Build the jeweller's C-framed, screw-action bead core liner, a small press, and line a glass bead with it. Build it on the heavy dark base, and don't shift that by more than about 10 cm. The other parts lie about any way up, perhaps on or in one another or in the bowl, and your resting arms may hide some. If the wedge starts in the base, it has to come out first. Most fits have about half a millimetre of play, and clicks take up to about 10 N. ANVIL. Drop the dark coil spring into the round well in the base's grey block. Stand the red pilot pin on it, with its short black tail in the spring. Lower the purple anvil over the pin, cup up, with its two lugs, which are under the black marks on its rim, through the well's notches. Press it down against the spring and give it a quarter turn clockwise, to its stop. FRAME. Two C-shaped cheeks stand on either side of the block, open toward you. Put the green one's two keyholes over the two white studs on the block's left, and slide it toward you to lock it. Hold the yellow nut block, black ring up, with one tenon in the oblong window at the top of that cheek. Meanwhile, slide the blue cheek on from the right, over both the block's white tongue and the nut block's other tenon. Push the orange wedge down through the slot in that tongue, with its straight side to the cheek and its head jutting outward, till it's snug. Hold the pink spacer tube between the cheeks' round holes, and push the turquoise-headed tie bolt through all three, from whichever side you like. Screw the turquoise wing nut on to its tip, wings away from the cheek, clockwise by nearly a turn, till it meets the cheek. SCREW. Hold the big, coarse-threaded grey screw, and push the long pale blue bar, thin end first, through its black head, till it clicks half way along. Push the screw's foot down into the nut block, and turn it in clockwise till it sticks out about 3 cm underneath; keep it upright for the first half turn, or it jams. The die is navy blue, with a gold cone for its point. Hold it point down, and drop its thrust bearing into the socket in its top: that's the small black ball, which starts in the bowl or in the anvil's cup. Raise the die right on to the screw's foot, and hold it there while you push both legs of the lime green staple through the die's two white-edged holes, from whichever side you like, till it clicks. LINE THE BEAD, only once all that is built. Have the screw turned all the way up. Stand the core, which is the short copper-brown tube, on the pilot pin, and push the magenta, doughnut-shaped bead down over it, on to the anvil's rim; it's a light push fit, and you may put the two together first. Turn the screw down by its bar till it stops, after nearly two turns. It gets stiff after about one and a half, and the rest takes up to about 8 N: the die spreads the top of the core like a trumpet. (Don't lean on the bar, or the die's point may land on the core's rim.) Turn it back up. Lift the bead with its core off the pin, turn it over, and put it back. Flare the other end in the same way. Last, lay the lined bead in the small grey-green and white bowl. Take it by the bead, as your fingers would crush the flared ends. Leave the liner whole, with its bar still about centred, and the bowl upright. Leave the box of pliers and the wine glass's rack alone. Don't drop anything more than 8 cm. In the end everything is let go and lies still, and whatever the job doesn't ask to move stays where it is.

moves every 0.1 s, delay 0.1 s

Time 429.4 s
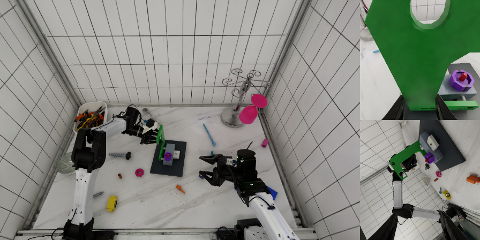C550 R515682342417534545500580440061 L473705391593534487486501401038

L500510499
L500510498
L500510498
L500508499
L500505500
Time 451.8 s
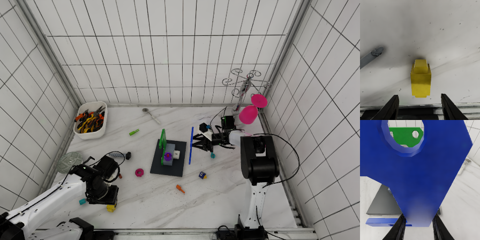C550 R510702384407535512513502599037 L419714317500600501600500497055

L501513502
L502514504
L504513505
L503514504
L503510504
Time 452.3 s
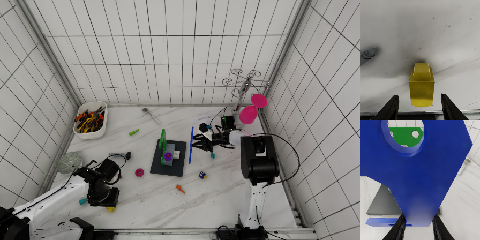C550 R510702384407535512513502599037 L419719316499600499600501497055

L503508505
L503508505
L503510504
L502511504
L502510504
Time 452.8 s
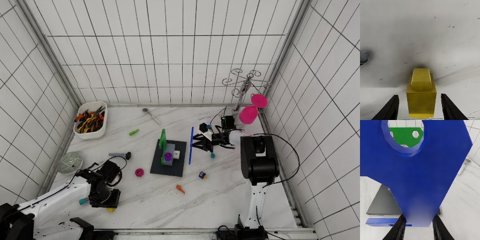C550 R510702384407535512513502599037 L419723316499600499600501497055

L502507504
L502504504
L502502504
L502502502
L501502502
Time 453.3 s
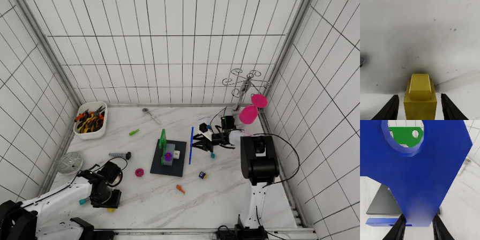C550 R510702384407535512514501599037 L420724317500600500600500496055

L501502501
hold
hold
hold
L501500499499500500460
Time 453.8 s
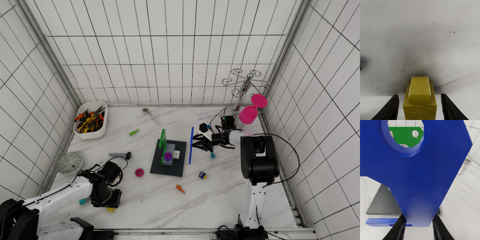C550 R510702384407535512514501599037 L420725317500600500600500495055

L500500499499500500460
L500500499499500500464
L500499499499500500471
L500499499499500500471
L500499500500500501471
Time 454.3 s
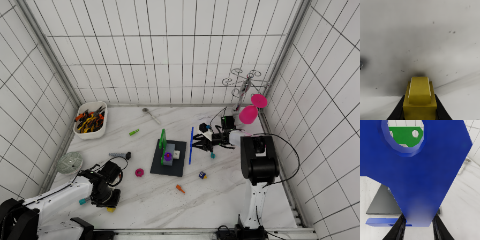C550 R510702384407535512514501599037 L420725317500600500600500495030

L500479500
L500459499
L500461501
L500474500
L498491494
L498497493
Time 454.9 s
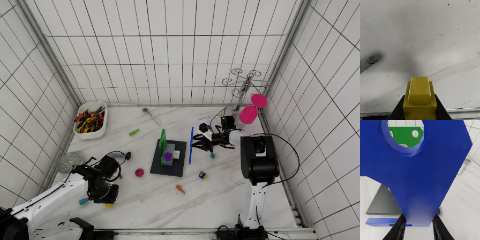C550 R510702384407535512514501599037 L420716318500600501600500495030

L500496498
L501496500
L501497501
L502497502
L502497503
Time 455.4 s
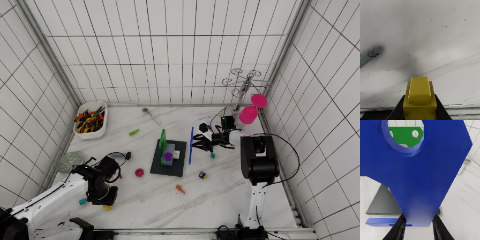C550 R510702384407535512514501599037 L419716316499600498600501495030

L502497503
L501498503
L501499501
hold
hold
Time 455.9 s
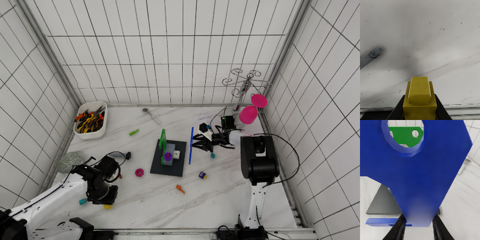C550 R510702384407535512514501599037 L420715317499600500600501496030

hold
hold
L511489510504495494490
L523478520508491489490
L533469529512487485490
L537466531514485483490
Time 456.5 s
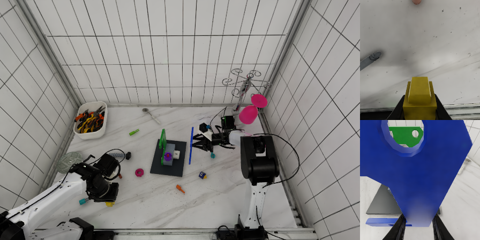C550 R510702384407535512514501599037 L423711320504600505600496500030

L537467531514483482490
L538467532514483481490
L539465535515482480490
L540464537515482480490
L540462539516482480490
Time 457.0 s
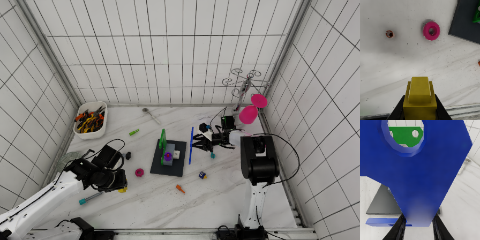C550 R510702384407535512514501599037 L436699331521595523596475516030

L540460541517482479490
L540459542518482479490
L539459544518481480490
L539458546519480480490
L538456548519480480490
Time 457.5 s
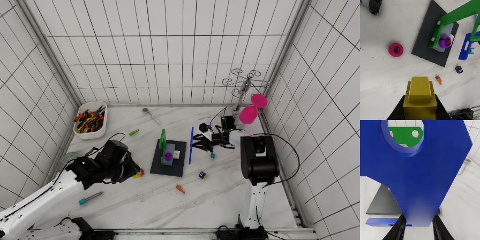C550 R510702384407535512514501599037 L451686341535583543583451527030

L537454548520479479490
L537451548521479478490
L537449548521479478490
L536448548522479478490
L535446548522479477490
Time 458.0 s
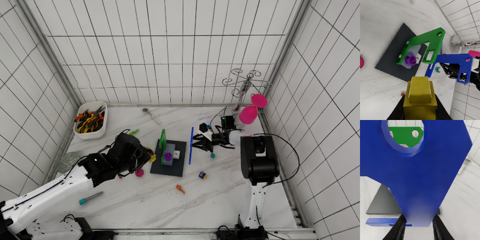C550 R510702384407535512514501599037 L465674353540567563565431532030

L534445547522479477490
L533447545522478477490
L531448543522478476490
L527458538522478476490
L524465535522478476490
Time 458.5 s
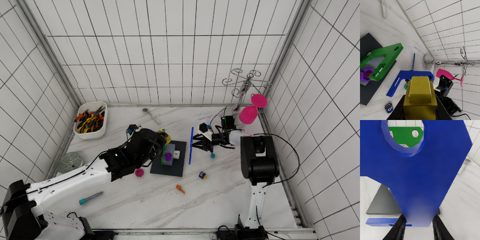C550 R510702384407535512514501599037 L480662367536545582543414528030

L519482529522478475490
L516495524522479475490
L506510515520481477490
L499521508517483480490
L494523504515485482490
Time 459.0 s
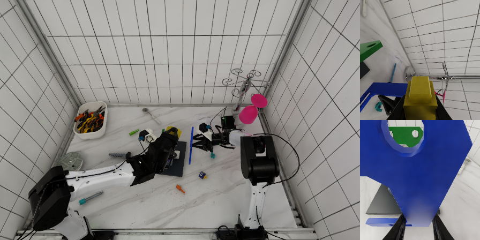C550 R510702384407535512514501599037 L488667374526523594522404518030

L493507503513489484490
L493506501512490485490
L492506500512491485490
L493514499510492487490
L493519498508493491490
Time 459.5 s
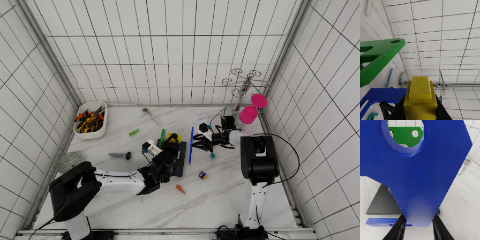C550 R510702384407535512514501599037 L488677374518510598508401509030

L492512498507493492490
L493505498507494492490
L490503498506495493490
L488504499505496495490
L486506500504496497490
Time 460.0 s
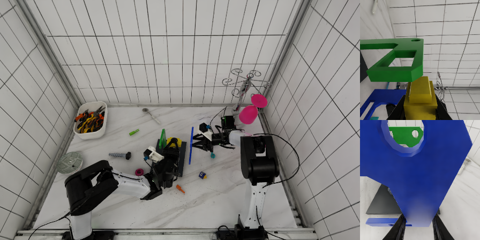C550 R510702384407535512514501599037 L488682373514505599501400505030

L486506500504496498490
L486508500503497498490
L487507500503497499490
L490506500503497499490
L492503501503498499490
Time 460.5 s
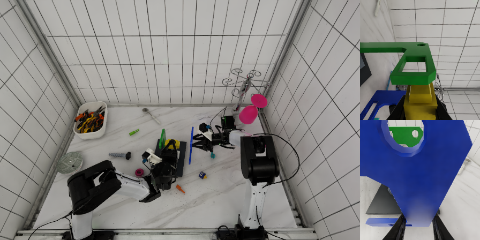C550 R510702384407535512514501599037 L486684372513503599499400503030

L492503501502498500490
L492503501502498500490
L492503501
L493503501
L494501501
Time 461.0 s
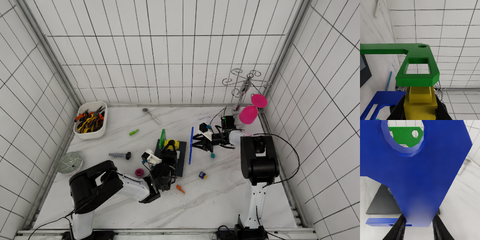C550 R510702384407535512514501599037 L485685372513501599499400502030

L497499501
L499498500
hold
hold
hold
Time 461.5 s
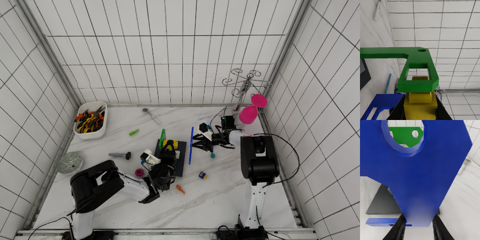C550 R510702384407535512514501599037 L484685372511500599498400500030

hold
L498502501
L495502502
L493503502
L495501501
L499498500
L502496500
L502496500
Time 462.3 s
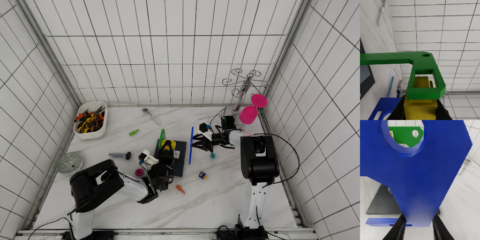C550 R510702384407535512514501599037 L481686373510501600499400501030

L502496500
L502496500
L502496500
L502496500
L501497500
L501497500
L500497500
L500497500
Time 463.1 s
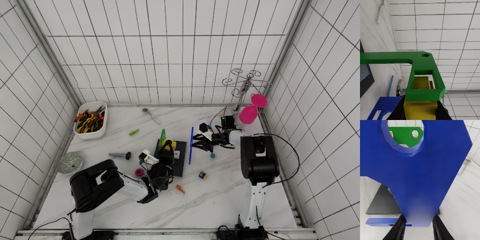C550 R510702384407535512514501599037 L482686373511501599499400501030

L500497500
L500497500
L500497500
L500497500
L500497500
L500498500
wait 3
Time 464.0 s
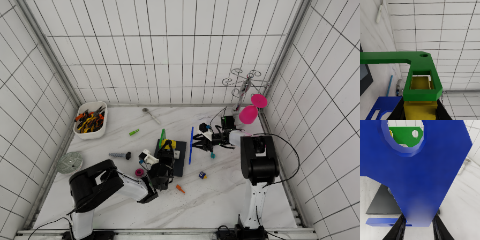C550 R510702384407535512514501599037 L482686373511501599499400501030

L498500500500501500490
L495499500
L493499500
L492500500500502500490
L495502500
L496501500
L497501500
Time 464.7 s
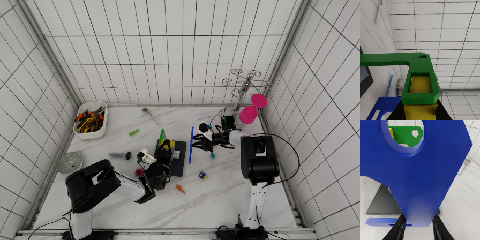C550 R510702384407535512514501599037 L480685373513501599499400501030

L497501500
L497501500
L497501500
L497501500
hold
hold
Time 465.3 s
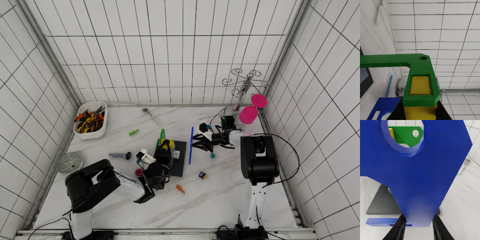C550 R510702384407535512514501599037 L479685373513500599498400501030

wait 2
R491503500
R484506500
R479509500
R479513497
R484514498
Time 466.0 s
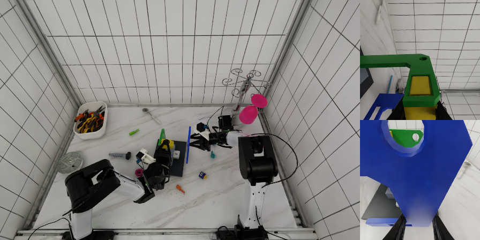C550 R506701385407534512512499599037 L479685373513500599498400501030

R488514499498502499490
R490513499498502498490
R490512498
R490512497
R490514497497501499490
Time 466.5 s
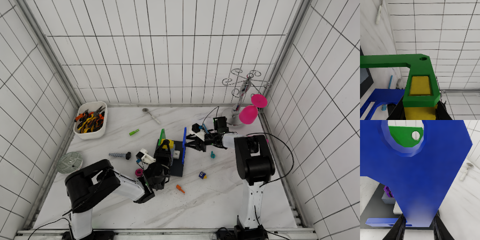C550 R502703385407534513513498599037 L479685373513500599498400501030

R493513496497501499490
R495512496497501499490
R497510496
R498509496
R498509496
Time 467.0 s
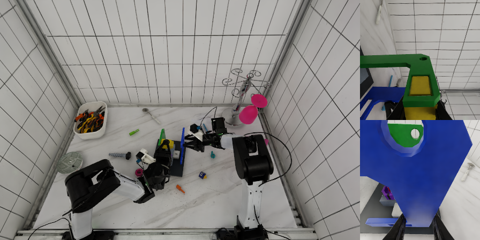C550 R500704386407534513513499599037 L479685373513500599498400501030

R498510495
R498509496
R499506498
R500502500
hold
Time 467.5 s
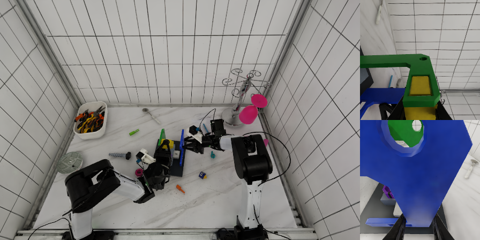C550 R499706384407535512514501599037 L479685373513500599498400501030

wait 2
R497502500
R492507501
R490510501
R492509500
R496504501
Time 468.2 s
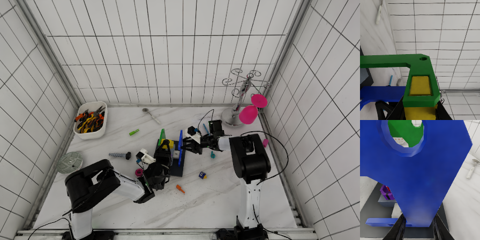C550 R497708384407536512513501599037 L479685373513500599498400501030

R499499502
hold
hold
hold
hold
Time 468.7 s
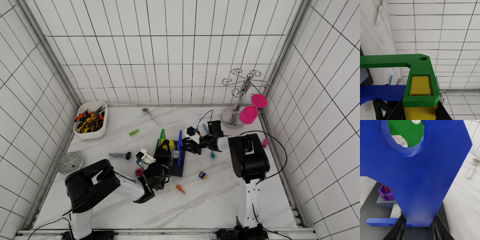C550 R497709385407535513514501599037 L479685373513500599498400501030

R497501500
R494501500
R493500500
R493501501
R492500502
R493500502
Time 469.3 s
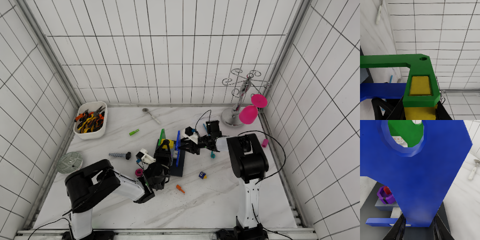C550 R495709385407536513514501599037 L479685373513500599498400501030

R492500502
R491500502
R491500502
R490500502
R490500502
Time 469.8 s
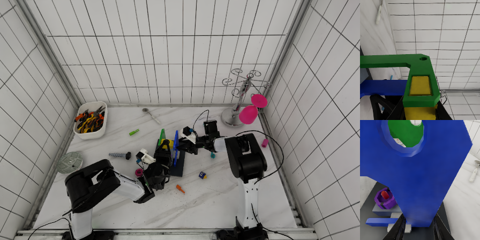C550 R492709385407535513514501599037 L479685373513500599498400501030

R490500502
R492500502
R494500501
R495500501
R495500501
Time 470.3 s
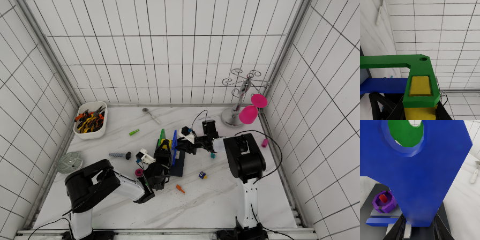C550 R490709385407535513515501599037 L479685373513500599498400501030

R496500501
R496500501
R497500501
hold
hold
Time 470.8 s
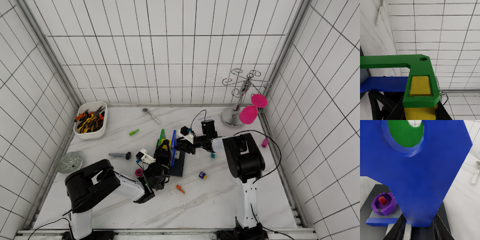C550 R490709385407535513514501599037 L479685373513500599498400501030

hold
hold
hold
R500500501500500500530 L501500499500500500526
R500500501500500500530 L501499499500500500526
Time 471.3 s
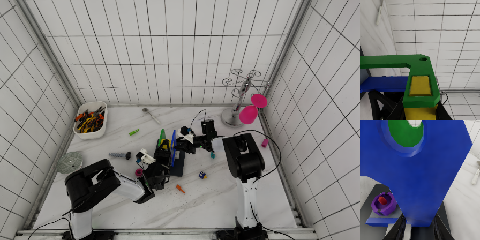C550 R489709386407536512514501599039 L479685373513500599498400501031

R513496498500500500526 L498500484500500500523
R529490496 L494500470
R537489486499502496500 L481502466495498503495
R540486476498503493500 L469502471492495504495
R533484469498503492500 L463502481491493505500
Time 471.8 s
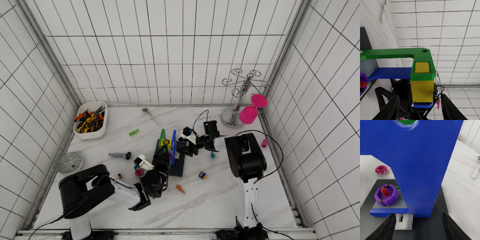C550 R494710384409539512514503599066 L478685364516503599500400503052

R526489464496504489473 L458510486487492508500
R523498460494505486473 L456520488483492512500
R522503459493506485486 L456524489482493513500
R522504458493507483500 L453526490480492513500
R522505456493507482500 L451531489477493514500
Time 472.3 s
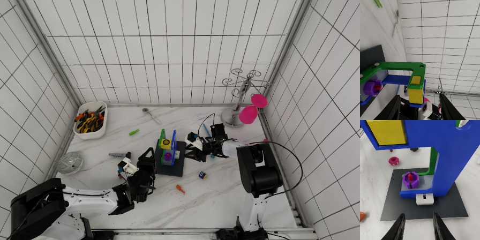C550 R503707371415551514519506598039 L463681358510515598502401515050

R519505459493507483500 L455532489478494514500
R518506458492507482500 L455531487476495513500
R519507457491508482500 L455531485475496512500
R518507460491508483500 L459526486477497510500
R517507462491509483500 L459519485477497507500
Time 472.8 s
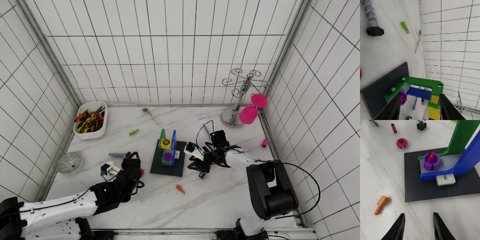C550 R507707356428568514526508596039 L445687354501538593509408537050

R516509464490510482500 L459518485476497506500
R515509467491509483500 L464516486478497506500
R513509470491510482500 L463516484477497504500
R511509472490511481500 L462516482476498503500
R510508476491510483500 L465513484478498502500
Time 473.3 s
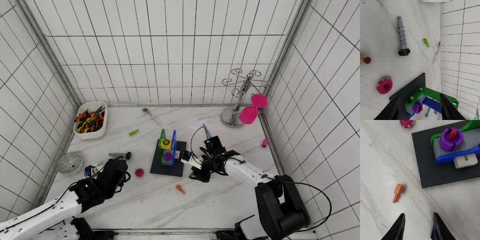C550 R508708344444582512534510594039 L430690350495558581509419558050

R508505481492511482500 L465511483478499501500
R506501486493512482500 L465512482476500501500
R503498490495511484500 L468511483478500500500
R501502493494512483500 L470510481478501498500
R500506494492512481500 L469510480478502496500
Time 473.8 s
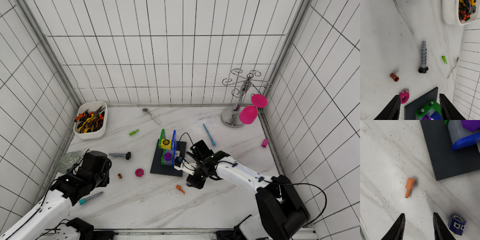C550 R506709337463592507542510590039 L413693346490576565501435576050

R499505496493511483500 L471508483480501496500
R498503498493511482500 L472508482480502495500
R497502498493512481500 L472509482479503493500
R497501498493511483500 L473509483481502493500
R497502497493511482500 L473508482481502491500
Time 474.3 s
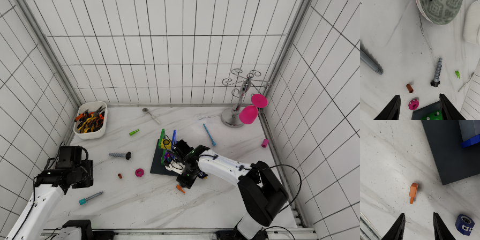C550 R499711337482598501551508586039 L398695341492588547490453588050

R499501497492511480500 L473508481482501489500
R499501497493510482500 L476505483485501490500
R498501496493510480500 L476509481485500487500
R499500495491511477500 L477511478485498484500
R501499496493509481500 L482509481487498487500
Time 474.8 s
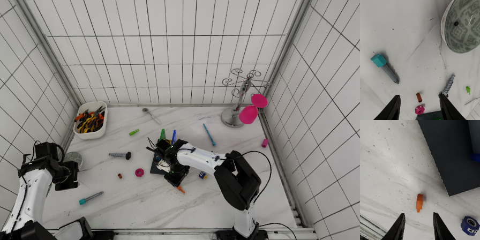C550 R491712337500600494559505580039 L384698335501596529479472594050

R510498494495507486500 L488512479489497485500
R520496491496505490500 L492515476490496482500
R518494495498504493500 L496521472491492479500
R514494498499502495500 L504522473493492480500
R512495499499502496500 L513520476496494482500
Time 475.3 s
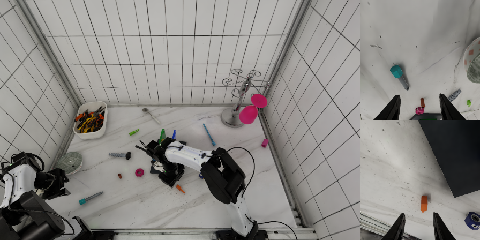C550 R489713336511599489564502577039 L376705327516597520464487592050

R511495499500502496500 L517519478496495483500
R509495500500502497500 L515517482496495484500
R507496501 L514514485496496486500
R504496501 L513512487496497488500
R502496501 L512510488497497489500
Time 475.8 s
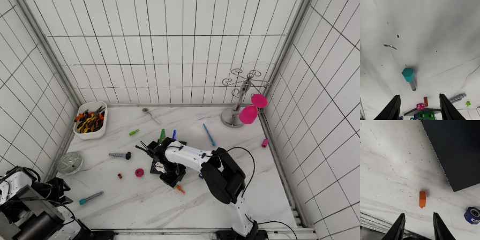C550 R491713336515598487564500577039 L378711321528594521455494589050

R500497501 L511509489497497490500
R500497501 L511509489497497490500
R500497501 L511509489497497490500
R500497501 L511508491497498491500
R500498501 L510506493497498492500
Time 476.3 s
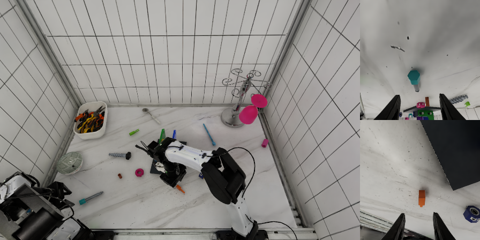C550 R491712336515598488564500577039 L379713319532592522452496587050

L509504494497499493500
L509503494497499494500
L509503494496499494500
L509503494496500494500
L508502495497500494500
